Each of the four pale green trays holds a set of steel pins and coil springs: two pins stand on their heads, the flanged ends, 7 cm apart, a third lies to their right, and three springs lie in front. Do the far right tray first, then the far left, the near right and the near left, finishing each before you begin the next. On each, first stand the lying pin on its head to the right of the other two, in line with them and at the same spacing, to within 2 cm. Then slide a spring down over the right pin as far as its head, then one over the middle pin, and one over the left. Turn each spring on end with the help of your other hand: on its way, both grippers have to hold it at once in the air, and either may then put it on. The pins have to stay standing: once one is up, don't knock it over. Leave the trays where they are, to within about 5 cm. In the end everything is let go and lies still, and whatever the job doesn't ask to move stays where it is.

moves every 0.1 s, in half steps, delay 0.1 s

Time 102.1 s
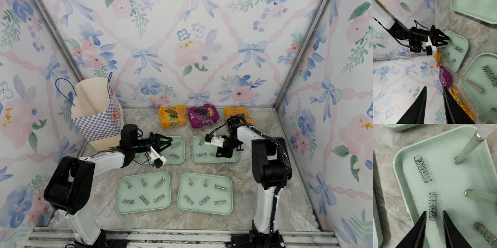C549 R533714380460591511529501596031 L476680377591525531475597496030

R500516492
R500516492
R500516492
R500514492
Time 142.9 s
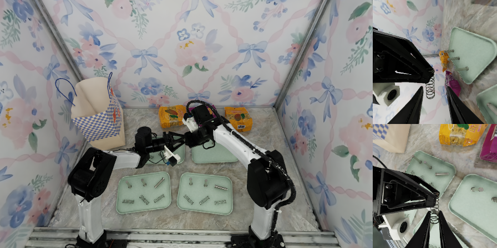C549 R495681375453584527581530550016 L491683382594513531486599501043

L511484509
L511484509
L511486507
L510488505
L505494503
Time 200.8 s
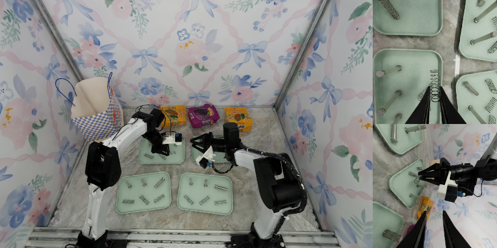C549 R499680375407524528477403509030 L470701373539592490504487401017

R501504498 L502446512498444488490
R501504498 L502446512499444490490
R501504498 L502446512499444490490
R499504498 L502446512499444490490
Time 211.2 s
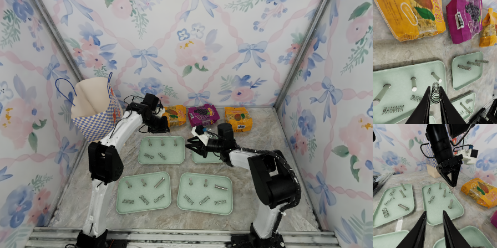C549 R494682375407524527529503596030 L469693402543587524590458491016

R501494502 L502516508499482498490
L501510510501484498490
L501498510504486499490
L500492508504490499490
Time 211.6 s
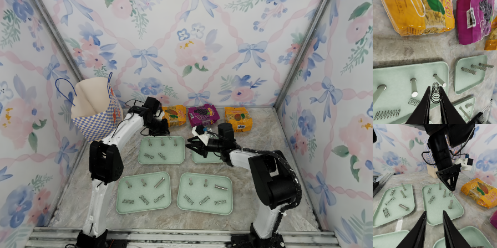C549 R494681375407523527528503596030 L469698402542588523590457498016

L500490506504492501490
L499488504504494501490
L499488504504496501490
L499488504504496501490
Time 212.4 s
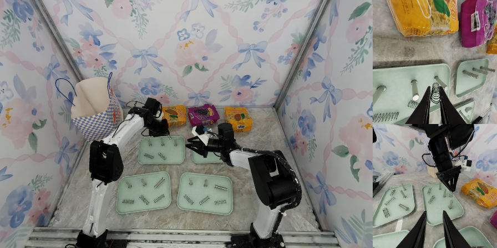C549 R494681375407523527528503596030 L468699403540588525591458502016

L504480501
L504486501
L502494501
hold
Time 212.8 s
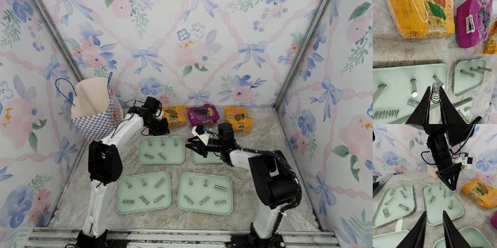C549 R494681375407523527528503596030 L469697403541587527590457501016

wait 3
L506502498
L511502495
L517502493
L519502492
L513502494
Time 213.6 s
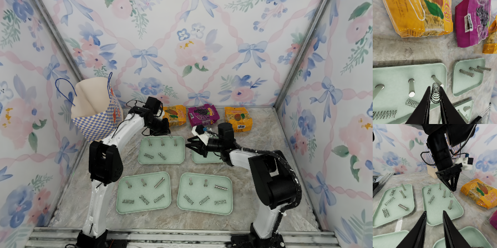C549 R494681376407523527528503596030 L470697403541587526590457501016

L511502495
L511502495
L509502495
L507502496
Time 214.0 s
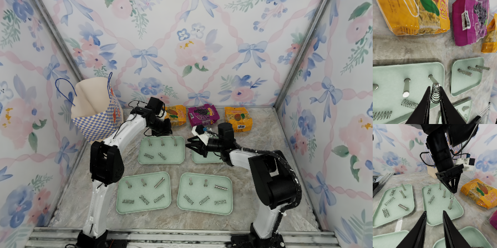C549 R494681376407523527528503596030 L473696402541587526590457500016

hold
hold
hold
hold
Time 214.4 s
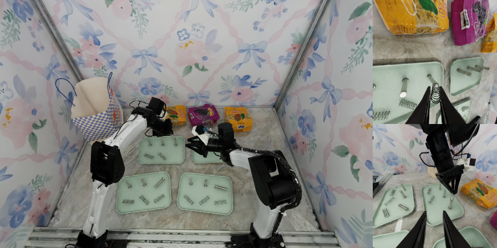C549 R494681376407523527528503596030 L474696402541587526590457501016

L498502499
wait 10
L503502497
L507502494
L510500493500502500490
L515498495
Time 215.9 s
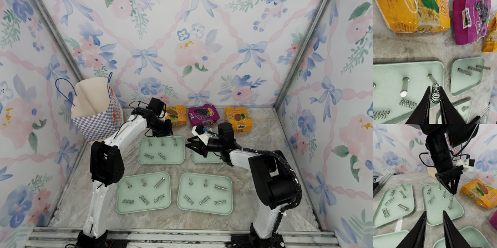C549 R494681376407523527528503596030 L473697401541587526590457501016

L515498495
L511500497
L508500500
L504500501
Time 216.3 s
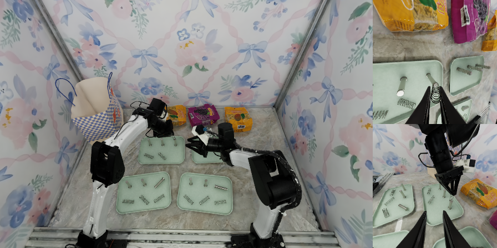C549 R494681376407523527528503596030 L475697400541587525590457500016

L506498500
L506498500
L504498501
L504498501
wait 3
L504500501507516504490
L507500502516530510490
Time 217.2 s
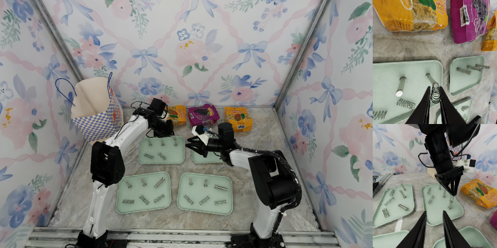C549 R494681376407523527528503596030 L475697400541587526590457500016

L509500502521544513490
L509500502524550516490
L509500502526554517490
L509502502526556517490
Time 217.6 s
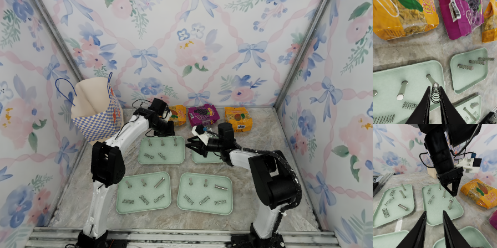C549 R494681376407523527528503596030 L476696400541587526591463481017

L508506500526556517490
L506506500526556517490
L506506500527556519490
L506506498527556519490
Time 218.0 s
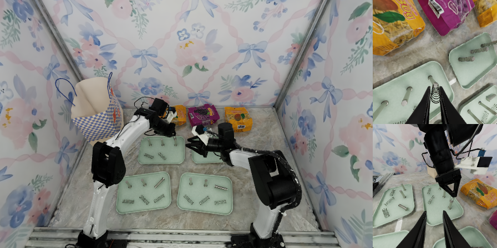C549 R494681376407523527528503596030 L477696400541587526585473454017

L508506498527556519490
L507506496526556517490
L505506496526556517490
L505508494526556517490
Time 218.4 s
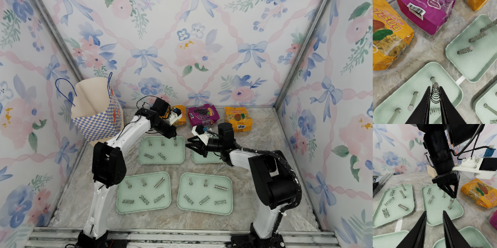C549 R494681376407523527528503596030 L478696399541587526572487432017

L503508495519542513490
L501508496513528509490
L499510498507516504490
L498516499505510503490
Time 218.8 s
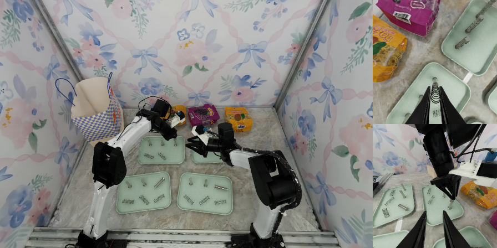C549 R494681376407523527528503596030 L478698398541588526558496419017

L500520500502506501490
L500522500
L501526502
L501530502
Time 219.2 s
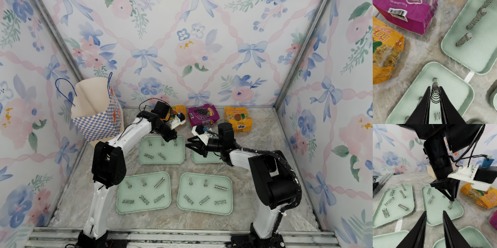C549 R494681376407523527528503596030 L478700398541588526557498418017

L501522502
L501522502
L501524502
L500528500
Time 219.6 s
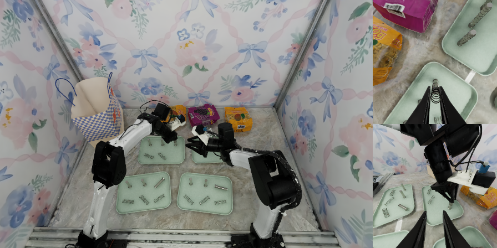C549 R494681376407523527528503596030 L478703398541587526557498418017

L500522500
L498522501
L498524501
L498530501
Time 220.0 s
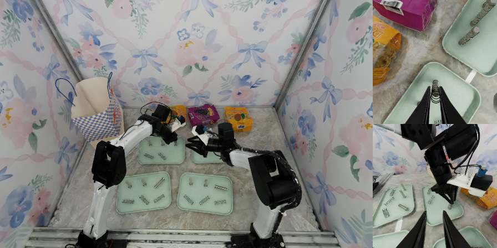C549 R494681376407523527528503596030 L479705398541587526557498418017

L498526501
L498522501
L498518501
L498520499
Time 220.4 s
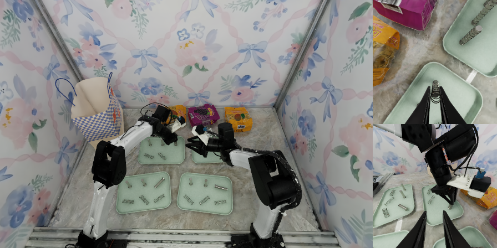C549 R494681376407523527528503596030 L479706399541587527557498418017

L498520499
L498520499
L498518499
L498516499
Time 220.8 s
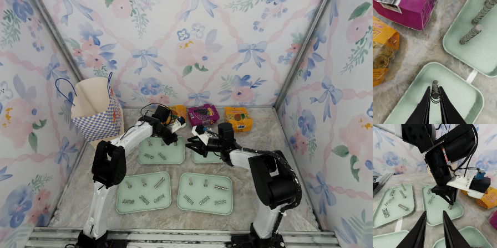C549 R494681376407523527528503596030 L479706399541587527556499417017

L498514499
L498514499
L499514498
L499512498
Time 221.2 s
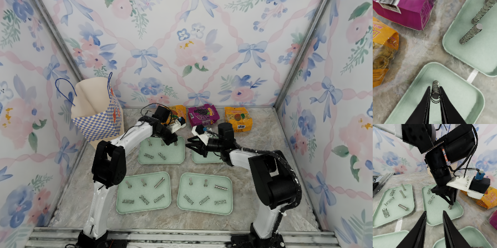C549 R494681376407523527528503596030 L479707399541587527556499417017

L499512498
L501512498
L501508498
hold
hold
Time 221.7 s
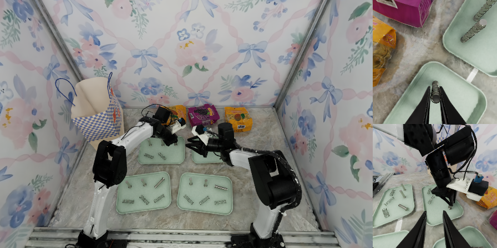C549 R494681376407523527528503596030 L479708398541588526556499417017

hold
L501498498500500500520
L500498500500500500520
L500498500500500500517
hold
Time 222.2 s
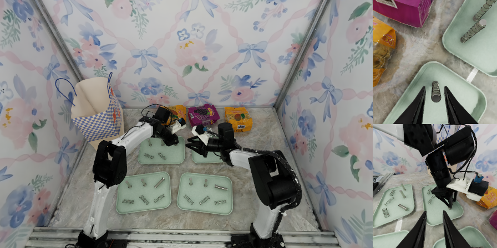C549 R494681376407523527528503596030 L479708398541588526555498417035

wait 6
R515500495 L500476500
R529500491 L500456500
R553502482499500498500 L500440500500496500500
R566506470 L498434501500492500500
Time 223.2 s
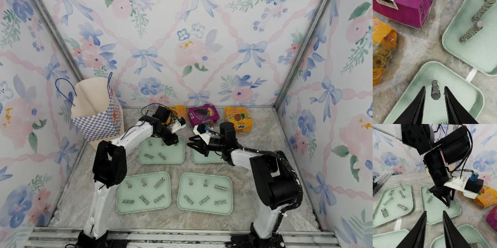C549 R497680377407523529531502595030 L479706398541588526555498417035

R565514460497494497500 L493442492498478501500
R554518459495492497500 L490446488496462501500
R528520462493490498500 L487442485498450501500
R509522468493490498500 L486432481501444502500
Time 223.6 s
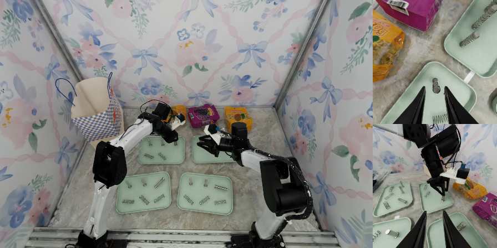C549 R508678375408523532533499594030 L478702398538589527563496423035

R498520473492490500500 L482430480504442501500
R497518476494492500500 L476434482504438501500
R496516478494492502500 L471446480504438501500
R496514480494492502500 L470452482506436500500
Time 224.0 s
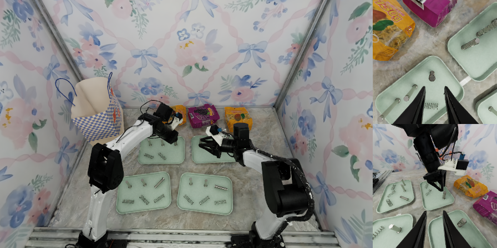C549 R509679374408525531532500595030 L477697394529590532580495441035

R497512484494494502500 L469458480506436500500
R498510488 L471458481508436500500
R498508492 L470458482511436501500
R499504498 L469460480511436501500
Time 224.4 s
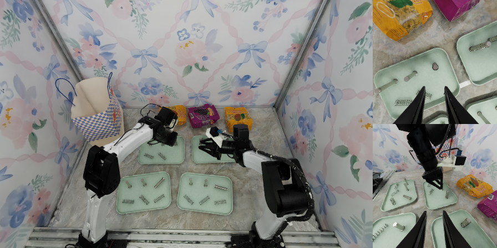C549 R509680372407524528529502596030 L474697389518591536593496465035

L467460481511436501500
L464462477509434502500
L461466474507434502500
L459468468505434503500
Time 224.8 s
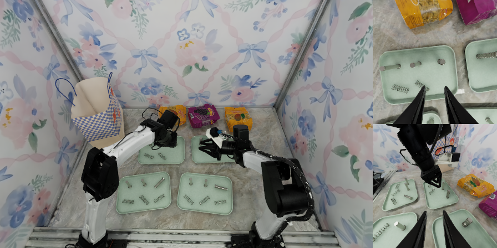C549 R509680371407525527529503596030 L472696386507591540600497492035

L457474467504436505500
L456478465504436505500
L457482467504436507500
L460488470506436507500
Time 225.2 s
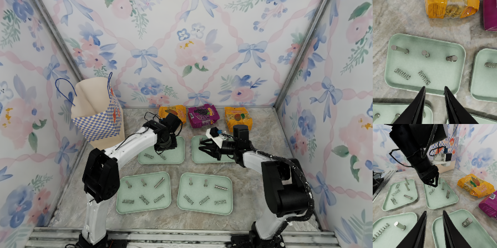C549 R509680371407525527529503596030 L468697382495592538598497520035

L463496475504436507500
L467504481504436507500
L474514489503438510500
L474522489501444510500
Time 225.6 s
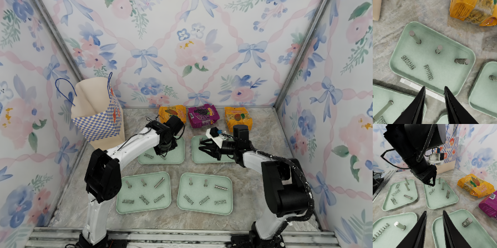C549 R509680371407525527529503596030 L466697379485592535588497547035

L476518489502454512500
L476510489502466512500
L479502494503476511500
L482504497503482511500
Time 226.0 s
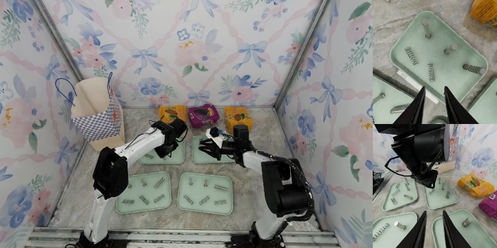C549 R509680371407525527529503596030 L465702378477593530577498564035

L484506496503486511500
L484508496503488511500
L484502496503492511500
L484498496503494511500
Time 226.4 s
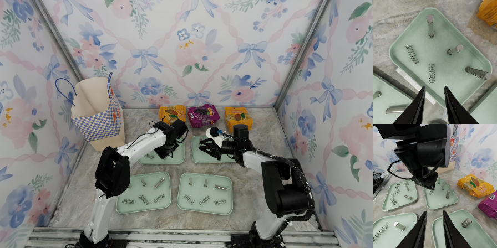C549 R509680372407524527529502596030 L465704378476593528573498568035

L484496496503496511500
L484496496502496512500
L484496496502498512500
L484496496502498512500
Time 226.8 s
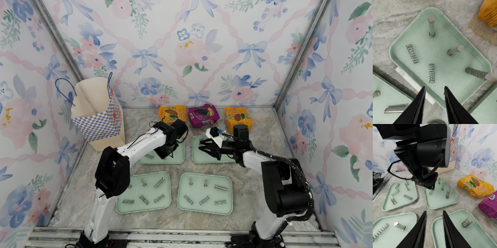C549 R509680372407524527529503596030 L465704378475593528572498569035

L487496498502498512500
L491496497500498508500
L496498499
L498496499
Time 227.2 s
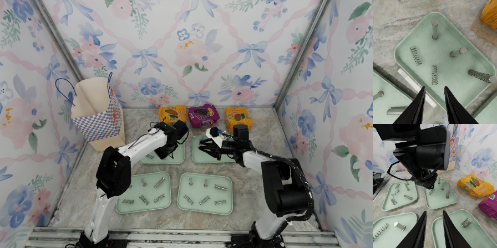C549 R509680372407524527529503596030 L463704377471591529571501570035

hold
hold
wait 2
L502520501501500498495
L502536501501500498495
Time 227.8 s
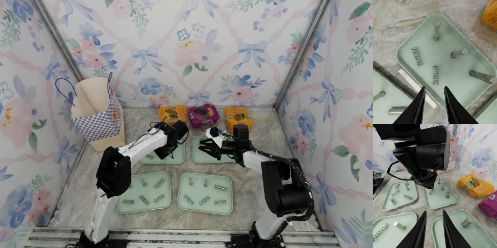C549 R509680372407524527529503596030 L463704377470591529571501570035

L502548501
L501540502
L503538503501498498500
L503538503
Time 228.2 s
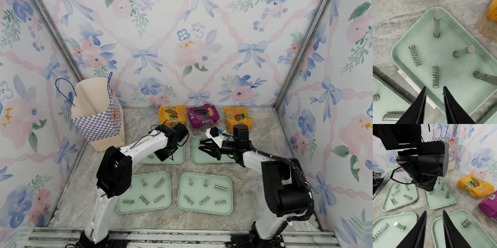C549 R509680372407524527529503596030 L463708377470591529571501570031

L501540502
L500538500
L498536499
L498534499
